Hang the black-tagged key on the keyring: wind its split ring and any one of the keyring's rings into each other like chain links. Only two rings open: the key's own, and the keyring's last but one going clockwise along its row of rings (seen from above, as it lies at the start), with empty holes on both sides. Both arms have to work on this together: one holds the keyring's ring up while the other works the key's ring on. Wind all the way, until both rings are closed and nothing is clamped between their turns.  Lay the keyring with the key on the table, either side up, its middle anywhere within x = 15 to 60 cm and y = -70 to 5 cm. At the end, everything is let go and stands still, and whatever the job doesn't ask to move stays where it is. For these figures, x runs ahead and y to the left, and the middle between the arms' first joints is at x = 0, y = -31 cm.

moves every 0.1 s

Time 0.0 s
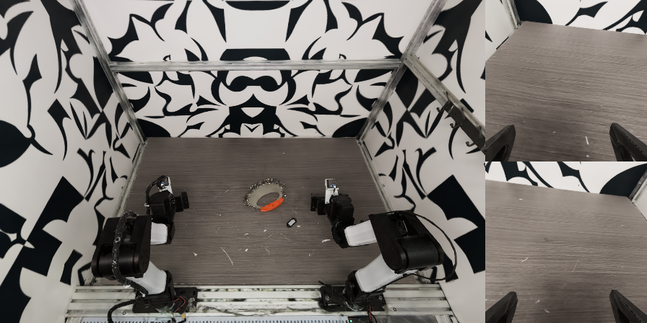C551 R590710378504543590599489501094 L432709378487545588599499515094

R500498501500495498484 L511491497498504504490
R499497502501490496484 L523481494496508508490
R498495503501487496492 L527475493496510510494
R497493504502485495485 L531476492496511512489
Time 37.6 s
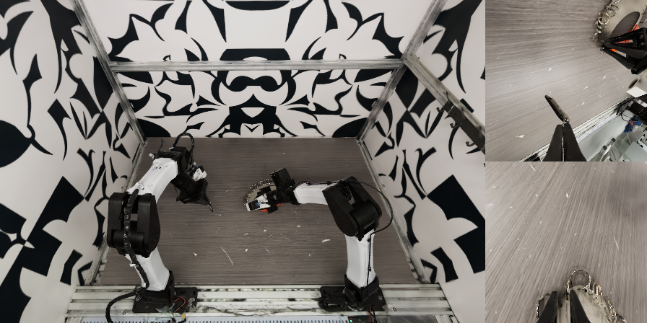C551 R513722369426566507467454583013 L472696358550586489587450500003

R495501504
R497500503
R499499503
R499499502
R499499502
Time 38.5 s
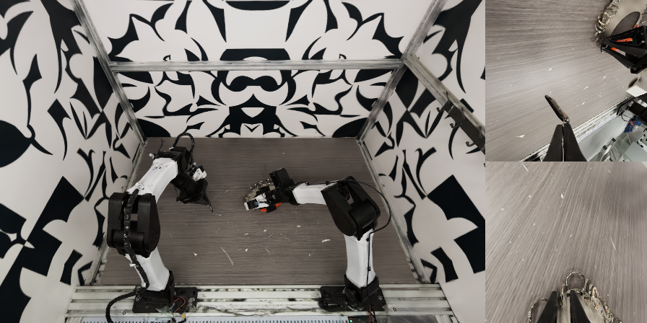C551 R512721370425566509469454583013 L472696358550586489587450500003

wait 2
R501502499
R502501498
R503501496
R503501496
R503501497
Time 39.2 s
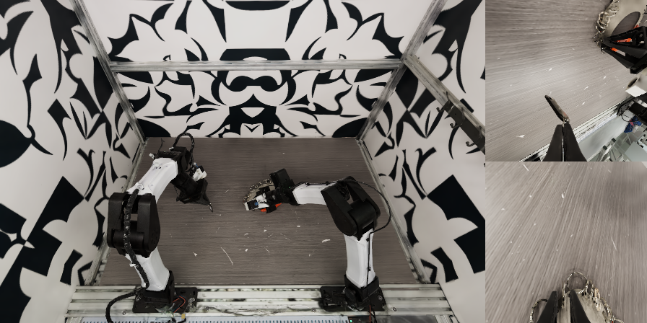C551 R512722370425565509470454583013 L472696358550586489587450500003

R502499498
R502499498
R502499498
R502499498
R502500498
R502499498
R502499499
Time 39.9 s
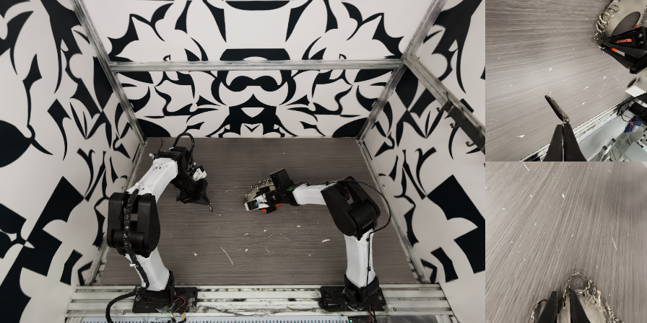C551 R512722370425565509470454583013 L472696358550586489587450500003

R502499499
R502499499
R501499499
R501499498
R501499499
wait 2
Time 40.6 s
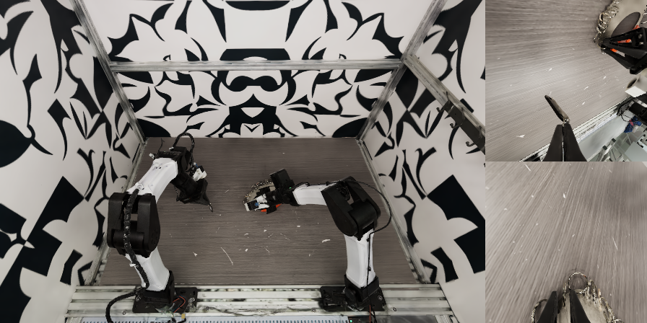C551 R512722370425566509469454583013 L472696358550586489587450500003

hold
hold
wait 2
R500498500
R501498500
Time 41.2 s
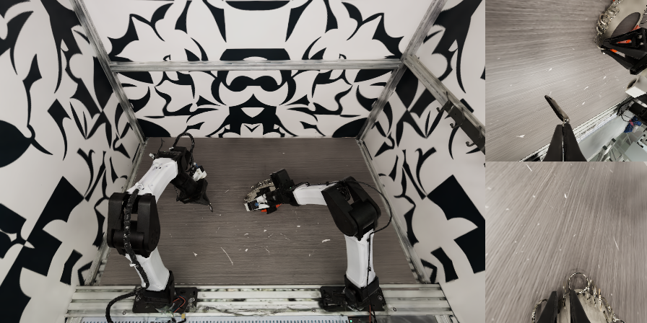C551 R513722369425566508469455584013 L472696358550586489587450500003

R501498501
R500498501
R499498501
R499498500
R499498501
R499498501
R499498501
R499498501
R499498501
R499498501
R499498501
R499498501
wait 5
R500498501
R501498501
R501498501
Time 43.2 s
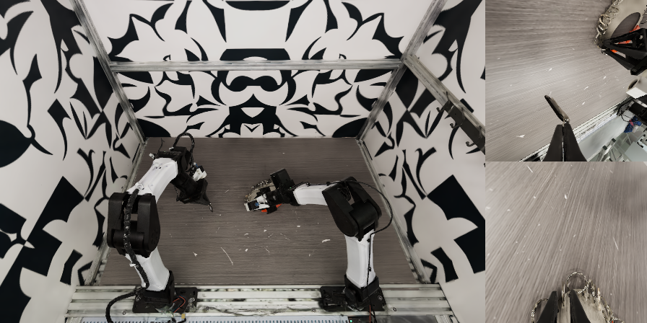C551 R513722369425566508469454583013 L472696358550586489587450500003

hold
hold
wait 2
R500500500499500500495
R500500500499500500495
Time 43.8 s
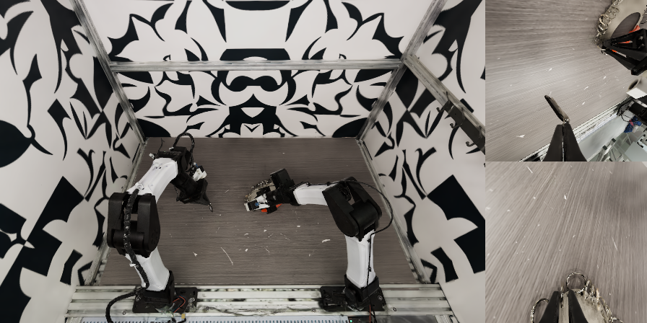C551 R513721369425566508469454583010 L472696358550586489587450500003

R500500500499500500495
R500500500500500500495
hold
hold
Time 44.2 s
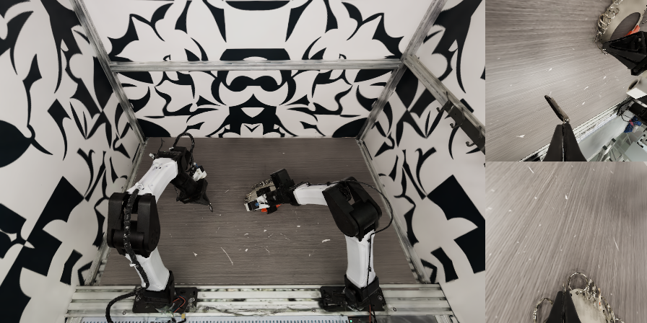C551 R513721369425566508469455583002 L472696358550586489587450500003

hold
hold
R500499501500500500506
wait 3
R499490501
R498481500
R495473499
R492468499
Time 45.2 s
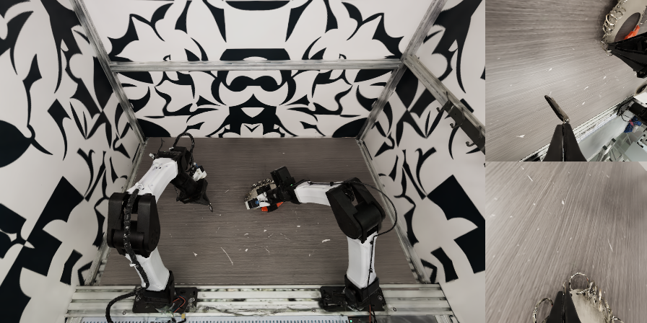C551 R513718369426566507469455584002 L472696358550586489587450500003

R488470496505495500500
R487474494508491500500
R483478489511486499500
R480479488513483499500
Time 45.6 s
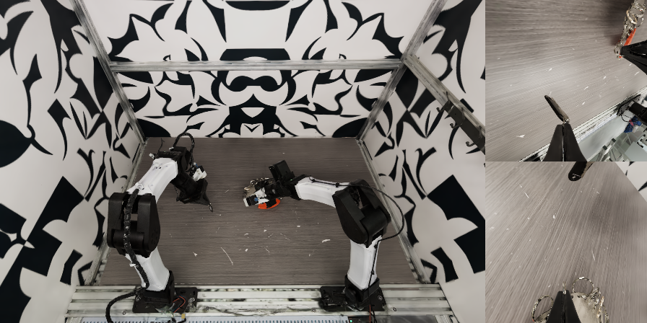C551 R510709369425565508465450579002 L472696358550586489587450500003

R478479487515481499500
R476478487516481500500
R475480485516481500500 L505502501
R474481485515481500500 L510503501
